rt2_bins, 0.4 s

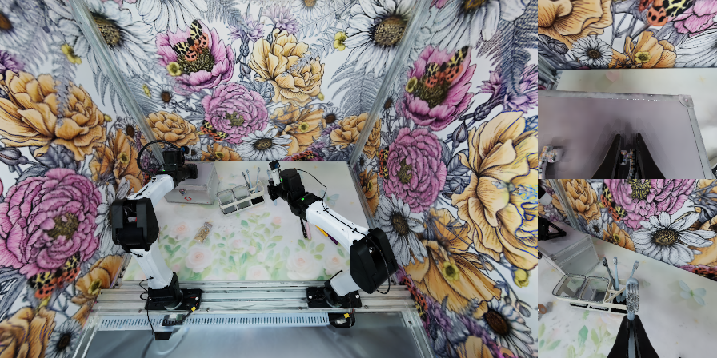R 393 -70 247, 78 44 -45, 50 -87 1, 7. L 536 313 175, 77 -6 -63, -6 -100 3, 17. Camera -149 -51 902, 65 -1 -76, -1 -100 0

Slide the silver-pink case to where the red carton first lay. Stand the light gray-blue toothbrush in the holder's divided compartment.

0 152 154 143 146 104 120 255 130 130 132 126 149 133 255
